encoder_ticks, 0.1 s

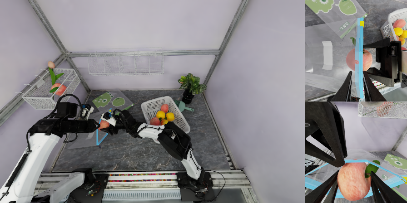R joints 56 122 81 30 -30 -5, 273 237 177, 9 98 -17, 100 -9 0, 68. L joints 1 62 66 -67 15 -1, 245 263 215, 43 -26 -86, -8 -96 25, 21. Camera -52 -61 791, 64 -1 -77, -2 -100 0
2681,3441,2972,2390,1708,1992,68,2060,2758,2804,1282,2213,2034,21

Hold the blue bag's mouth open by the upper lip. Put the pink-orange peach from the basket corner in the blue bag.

2695,3513,3031,2405,1725,2003,63,2061,2758,2804,1282,2213,2034,16
